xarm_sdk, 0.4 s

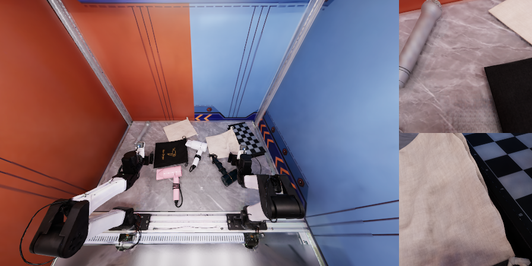R 371 -324 61, 89 -11 -44, -13 -99 -2, 94. L 360 298 114, 90 9 -43, 0 -98 -21, 94. Camera -54 -64 793, 65 0 -76, 0 -100 -1
right.set_servo_cartesian([371.0, -324.0, 60.8, -177.7, -63.9, -9.6])
right.set_gripper_position(850)
left.set_servo_cartesian([359.9, 298.1, 113.9, -154.2, -61.5, -23.2])
left.set_gripper_position(850)

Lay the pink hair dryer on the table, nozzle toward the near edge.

left.set_servo_cartesian([330.1, 257.7, 116.2, -150.1, -47.2, -44.7])
